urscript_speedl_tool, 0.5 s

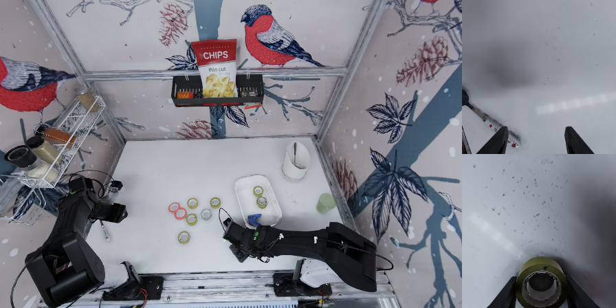R 30 869 248, -21 95 25, 75 0 66, 46. L -462 791 351, 6 96 28, 98 -1 -18, 56. Camera 886, -1 77 64, 100 1 0

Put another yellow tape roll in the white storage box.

speedl(in_tool([-0.001, 0.019, -0.126, 0.07, -0.15, -0.31]), a=5) # right
rq_move(159) # right
speedl(in_tool([0.000, -0.001, 0.000, 0.00, 0.00, 0.00]), a=5) # left
rq_move(87) # left
